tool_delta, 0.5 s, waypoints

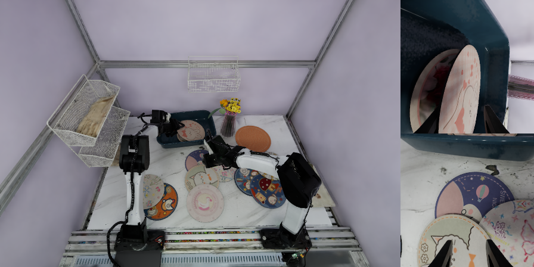R 38 788 472, -40 82 40, 88 23 41, 39. L -116 806 709, 65 56 50, 60 -79 12, 44. Camera 877, 0 77 64, 100 0 0

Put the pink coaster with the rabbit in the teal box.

R500500500500500500499 L496470483532499508502
